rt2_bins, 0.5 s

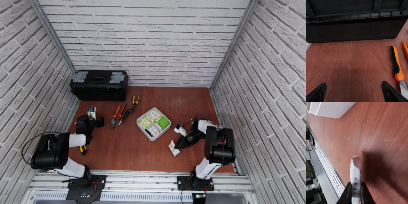R 193 -216 46, -21 69 -69, 30 -63 -72, 12. L 394 336 74, 90 4 -43, 0 -100 -9, 89. Camera -114 -57 900, 61 0 -79, 1 -100 1

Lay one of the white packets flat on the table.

0 128 128 124 128 127 128 222 128 128 128 128 128 128 0
